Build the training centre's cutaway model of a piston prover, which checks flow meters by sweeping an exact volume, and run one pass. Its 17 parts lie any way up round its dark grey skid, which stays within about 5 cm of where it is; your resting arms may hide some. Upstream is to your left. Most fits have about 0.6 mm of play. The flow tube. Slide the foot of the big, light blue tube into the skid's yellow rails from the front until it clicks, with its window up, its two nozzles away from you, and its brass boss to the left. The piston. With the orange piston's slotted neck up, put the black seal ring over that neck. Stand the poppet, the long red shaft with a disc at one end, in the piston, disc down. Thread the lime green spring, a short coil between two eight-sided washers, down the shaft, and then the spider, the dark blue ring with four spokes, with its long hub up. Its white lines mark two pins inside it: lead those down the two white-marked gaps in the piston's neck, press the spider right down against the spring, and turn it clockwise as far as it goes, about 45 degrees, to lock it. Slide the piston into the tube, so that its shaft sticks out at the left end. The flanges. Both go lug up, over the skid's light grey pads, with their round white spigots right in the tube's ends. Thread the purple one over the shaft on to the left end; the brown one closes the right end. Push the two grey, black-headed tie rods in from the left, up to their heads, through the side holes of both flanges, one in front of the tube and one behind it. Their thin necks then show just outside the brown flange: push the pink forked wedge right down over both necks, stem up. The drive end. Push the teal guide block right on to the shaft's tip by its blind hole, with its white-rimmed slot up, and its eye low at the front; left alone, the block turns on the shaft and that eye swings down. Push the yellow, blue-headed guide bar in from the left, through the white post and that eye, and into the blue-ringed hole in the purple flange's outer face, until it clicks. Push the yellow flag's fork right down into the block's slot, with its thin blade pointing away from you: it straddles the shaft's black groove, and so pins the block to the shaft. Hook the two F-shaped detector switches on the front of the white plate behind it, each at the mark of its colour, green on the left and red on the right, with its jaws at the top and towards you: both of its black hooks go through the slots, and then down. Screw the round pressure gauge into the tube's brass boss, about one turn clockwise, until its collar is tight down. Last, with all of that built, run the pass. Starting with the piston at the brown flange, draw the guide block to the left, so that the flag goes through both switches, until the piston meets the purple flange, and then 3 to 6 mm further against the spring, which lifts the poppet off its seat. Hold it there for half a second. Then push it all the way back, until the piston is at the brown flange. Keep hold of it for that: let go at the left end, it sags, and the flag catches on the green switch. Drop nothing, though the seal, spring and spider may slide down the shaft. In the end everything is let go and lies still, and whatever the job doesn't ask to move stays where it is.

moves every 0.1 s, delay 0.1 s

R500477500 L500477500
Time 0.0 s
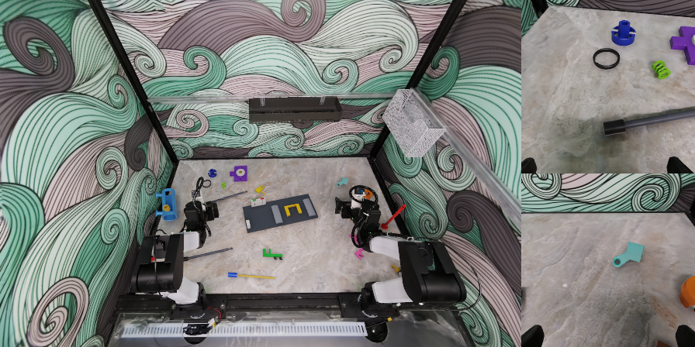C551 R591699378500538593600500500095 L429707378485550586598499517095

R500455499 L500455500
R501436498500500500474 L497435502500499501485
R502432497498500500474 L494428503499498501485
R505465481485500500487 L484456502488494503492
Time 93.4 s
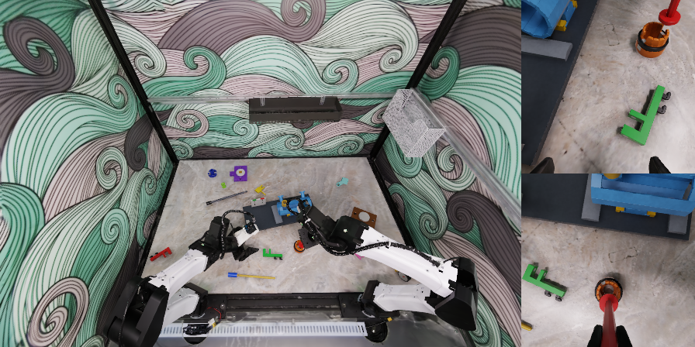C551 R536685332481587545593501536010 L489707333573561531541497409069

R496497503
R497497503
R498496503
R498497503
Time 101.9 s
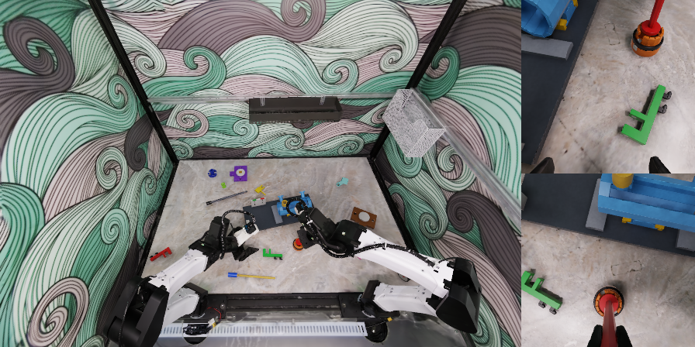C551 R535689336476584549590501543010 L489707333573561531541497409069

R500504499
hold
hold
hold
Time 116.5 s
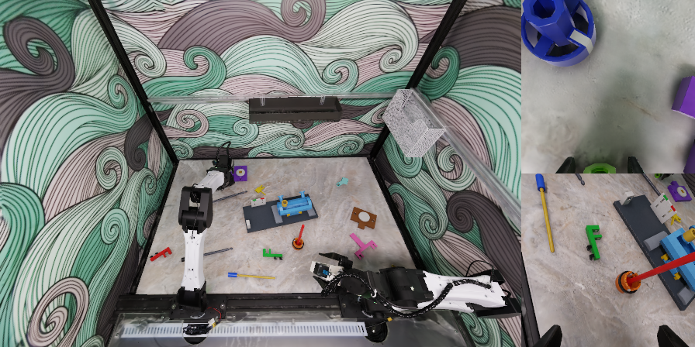C551 R542683303439561550532461586069 L444724419479586546590499543038

L500501500500500500492
L500500500500500500492
L500500500500500500492
L500500499500500500492
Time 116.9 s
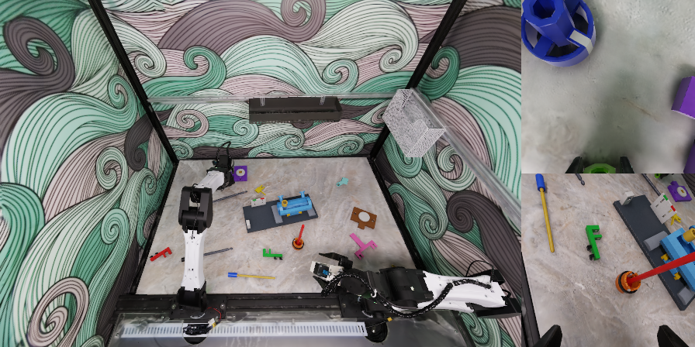C551 R542683303439561550532461586069 L444724419479586546590499543026

L500500499500500500492
L500500499500500500492
L500500499500500500492
L500501499499500500495
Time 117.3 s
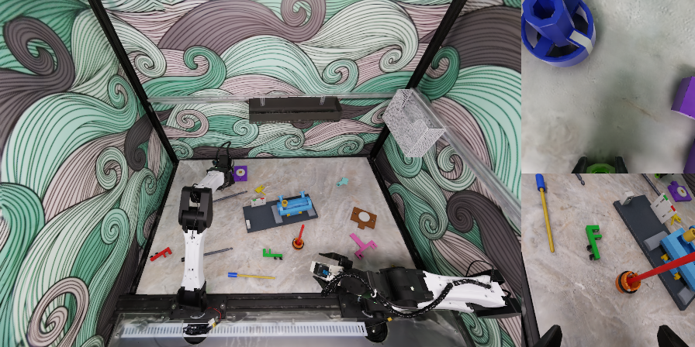C551 R542683303439561550532461586069 L444724419479586546590499543021

L500500499499500501506
hold
hold
hold
hold
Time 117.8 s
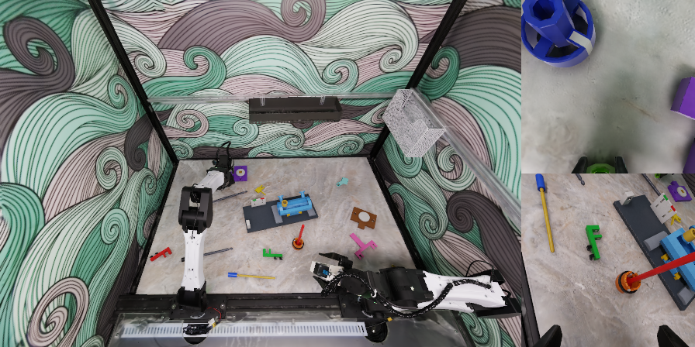C551 R542683303439561550532461586069 L444724419479586546590499543021

hold
hold
hold
hold
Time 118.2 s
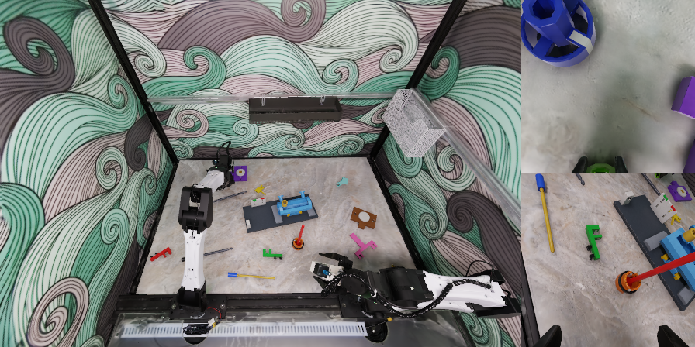C551 R542683303439561550532461586069 L444724419479587545591500543021

hold
hold
R492500492502508500500 L500485500
R483501483503515501500 L500470500
R486499487504515502500 L500472500
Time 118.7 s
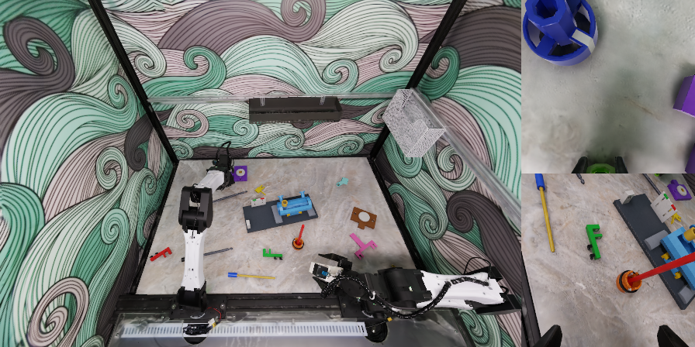C551 R540685300441563550531460586069 L444723419479587544590500543021

R489490496505524508500 L512471493499501494500
R491484501506529512500 L524472484497502489500
R488481496506524513500 L527470484497502488500
R487486495507524510500 L534463483498501484500
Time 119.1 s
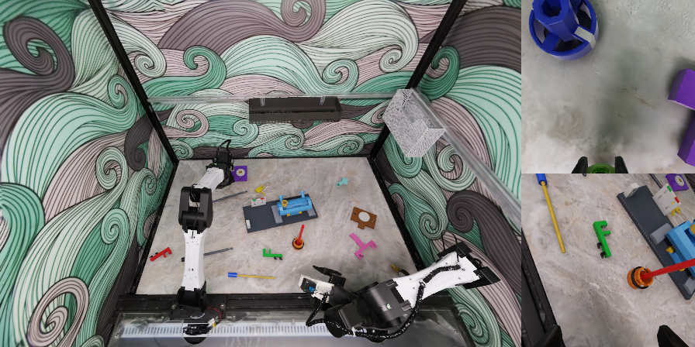C551 R534687294450562560540455580069 L445721417481590540591501542021

R490488495508525510500 L541458482498501480500
R490483495507522511500 L539460482498501480500
R489485493508522511500 L539461478496500480500
R491485494509522510500 L540462475494499479500
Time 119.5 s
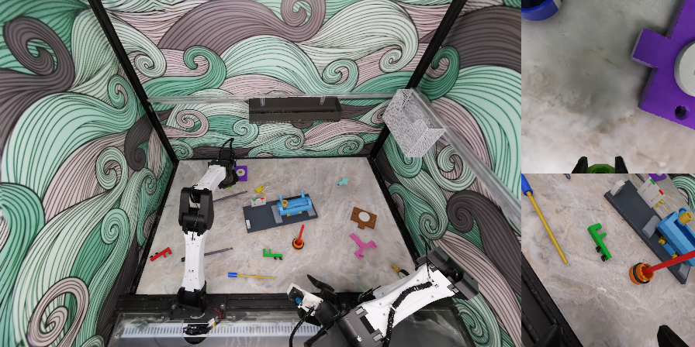C551 R528688289462558572556452567069 L455716412494593535591491541021

R491485493509520508500 L538464475494499480500
R498486499508513506500 L539462472493499480500
R505485506507508505500 L540461470492498480500
R507484508506504503500 L538460471493498480500
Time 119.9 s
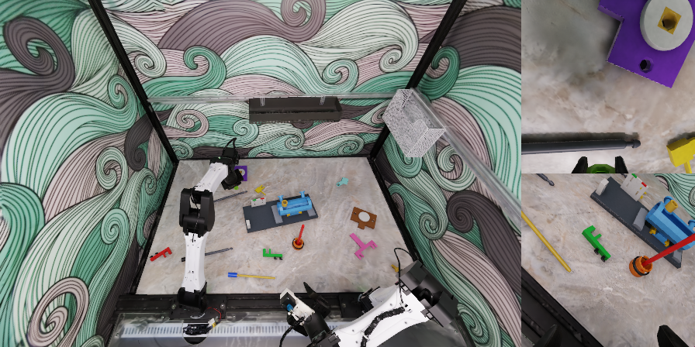C551 R524688285473553580570453555069 L464712406508596527588481543021

R504485506506502502500 L538459469492498480500
R502486505506500501500 L538458466490497480500
R502487505506500501500 L536459467490497481500
R501489504505499500500 L537458465490497481500
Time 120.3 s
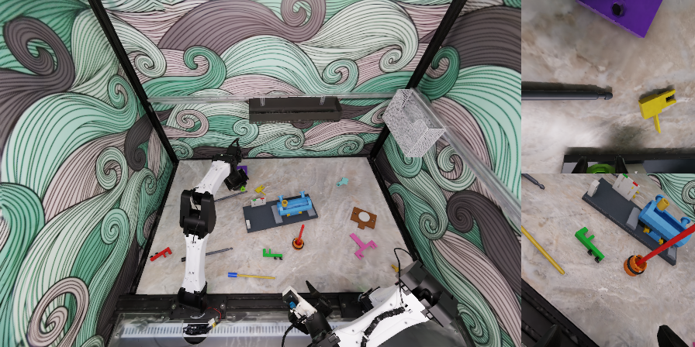C551 R525687286474551582572454552069 L474706399521596518584473546021

R501492502503499500500 L537458462488497481500
R501495501 L535458464489496482500
R501498500 L535457463488496483500
L535456461487496483500
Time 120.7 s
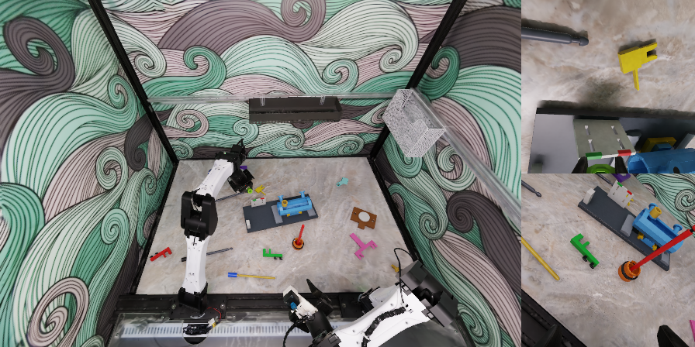C551 R526684287473548584572452550069 L483700391533594509579467552021

L533456461487496483500
L533456459485495483500
L533456458484495484500
L532457460485495484500
